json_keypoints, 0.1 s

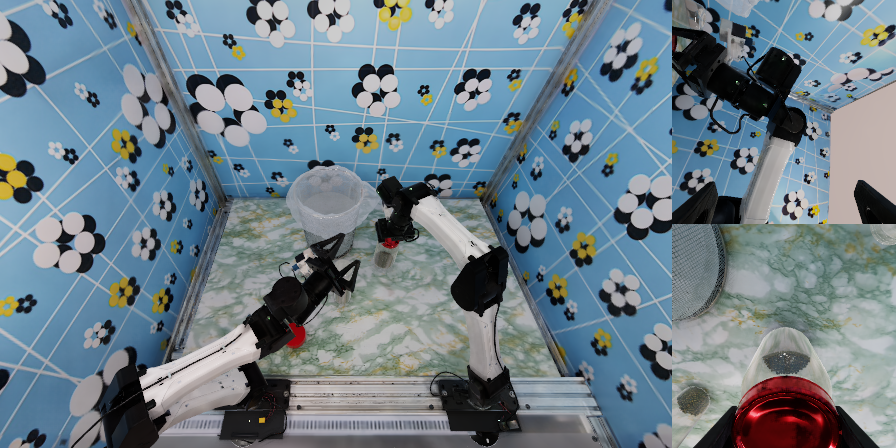R 413 -97 158, 19 5 -98, 15 -99 -2, 62. L 243 51 342, 77 -63 13, 19 41 89, 92. Camera -118 77 881, 64 0 -77, 0 -100 0
{"right": {"points": [390.5, -102.5, 275.7, 406.9, -55.8, 158.9, 419.3, -137.2, 157.1]}, "left": {"points": [150.9, 126.7, 326.7, 253.4, 73.8, 391.6, 232.5, 28.5, 291.8]}}

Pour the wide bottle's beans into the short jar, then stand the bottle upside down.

{"right": {"points": [362.1, -120.9, 321.5, 389.9, -79.9, 210.3, 393.8, -120.0, 204.0]}, "left": {"points": [150.8, 126.5, 326.6, 253.4, 74.0, 391.8, 232.5, 28.4, 291.7]}}
